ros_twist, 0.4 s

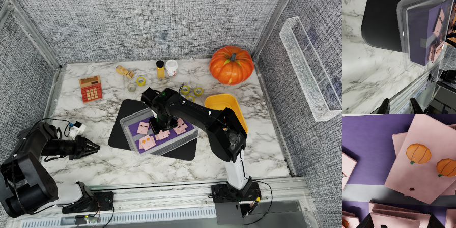R 271 -12 77, -3 9 -100, 35 -93 -10, 55. L 194 266 101, 12 -76 -64, 12 -63 77, 24. Camera -87 -25 889, 47 -3 -88, -6 -100 0

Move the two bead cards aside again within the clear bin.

right_twist: {linear: {x: 0.001, y: 0.002, z: 0.001}, angular: {x: 0.01, y: 0.00, z: 0.00}}
right_gripper: {position: 0.068}
left_twist: {linear: {x: 0.000, y: 0.000, z: 0.000}, angular: {x: 0.00, y: 0.00, z: 0.00}}
left_gripper: {position: 0.025}
